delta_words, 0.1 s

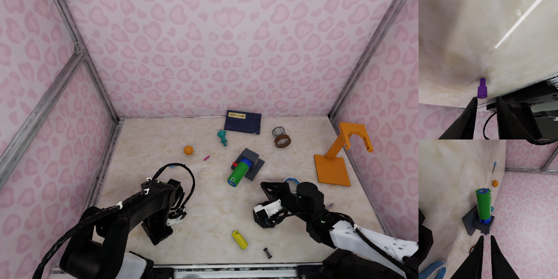R 198 745 386, -59 38 71, -33 -92 21, 12. L -199 829 228, -27 93 -25, 63 -2 -77, 33. Camera 871, 0 78 63, 100 0 0

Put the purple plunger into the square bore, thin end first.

R right 0 tipaway 0 close 1 L right 1 down 5 away 6 tipaway 2 cw 1 close 1
